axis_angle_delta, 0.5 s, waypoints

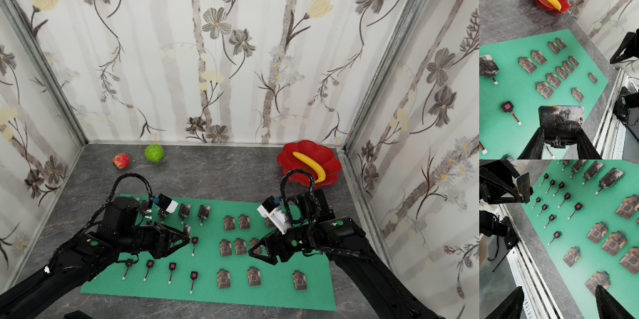R 213 -110 189, 6 77 -63, 67 -50 -55, 70. L 238 99 169, 32 -79 -52, -62 -59 52, 33. Camera -99 -41 874, 67 -1 -74, 3 -100 4

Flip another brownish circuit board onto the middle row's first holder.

right position: -1.2 -6.3 -5.2; rotation: -0.80 -0.40 0.45 26.2; gripper: 6.9
left position: 1.6 -0.1 -4.6; rotation: 0.57 0.71 0.42 24.2; gripper: 2.2
